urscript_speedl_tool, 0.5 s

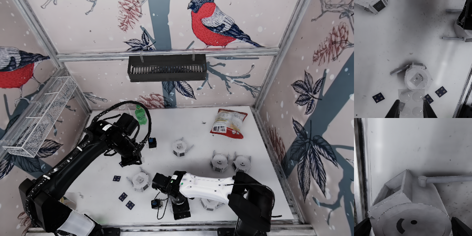R -11 843 219, 2 100 0, -19 0 98, 94. L -184 685 356, 28 96 6, 26 -1 -97, 28. Camera 895, -2 76 65, 100 3 0

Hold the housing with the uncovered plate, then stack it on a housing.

speedl(in_tool([-0.001, -0.002, 0.027, 0.00, 0.00, 0.00]), a=5) # right
rq_move(1) # right
speedl(in_tool([0.000, 0.000, 0.000, 0.00, 0.00, 0.00]), a=5) # left
rq_move(193) # left
